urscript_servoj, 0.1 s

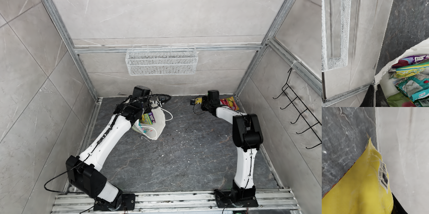R joints 6 124 86 3 3 -82, 597 -248 106, 81 3 -59, 59 -7 81, 40. L joints -27 88 89 -37 -18 62, 420 146 324, 82 -8 -57, -58 -22 -79, 3. Camera -112 70 903, 64 -1 -77, -2 -100 -1
servoj([0.1090, 2.1693, 1.5033, 0.0438, 0.0515, -1.4315]) # right
rq_move(145) # right
servoj([-0.4783, 1.5322, 1.5477, -0.6501, -0.3078, 1.0775]) # left
rq_move(247) # left

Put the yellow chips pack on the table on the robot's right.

servoj([0.0872, 2.2824, 1.5897, 0.0962, 0.0654, -1.5212]) # right
rq_move(149) # right
rq_move(255) # left
